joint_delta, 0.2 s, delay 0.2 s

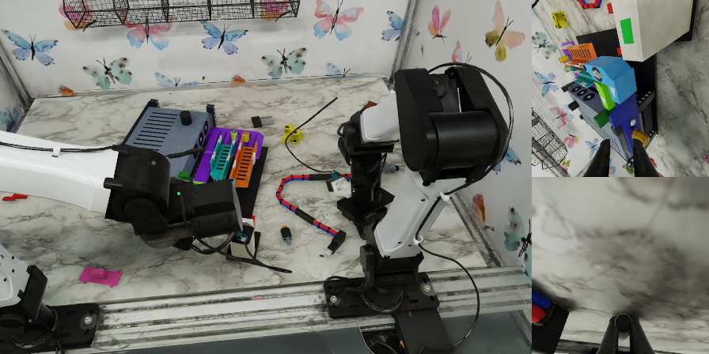R joints 0 85 35 -54 7 -23, 146 -321 14, -23 -11 -97, 42 -91 1, 12. L joints -88 88 64 -58 -46 28, 130 24 165, 72 -7 -69, -62 38 -69, 22. Camera -307 -70 685, 69 -6 -72, -10 -100 -1

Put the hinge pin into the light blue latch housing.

R516427549446447502488 L500500500500500500499
